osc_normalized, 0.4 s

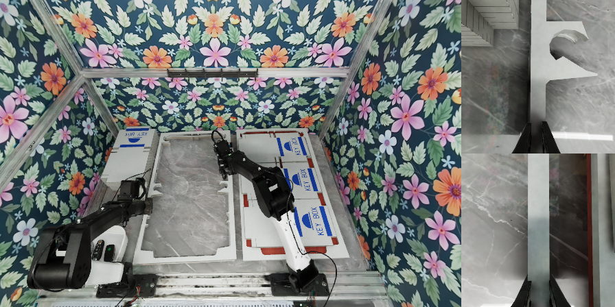R 494 -61 28, 47 -1 -88, 2 -100 2, 17. L 300 306 32, 47 1 -88, 3 -100 0, 13. Camera -107 -62 916, 62 0 -79, -1 -100 0

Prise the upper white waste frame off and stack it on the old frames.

[0.005, -0.004, 0.002, 0.008, -0.002, -0.011, 0.27, -0.003, -0.003, -0.002, 0.006, -0.012, -0.011, 0.28]
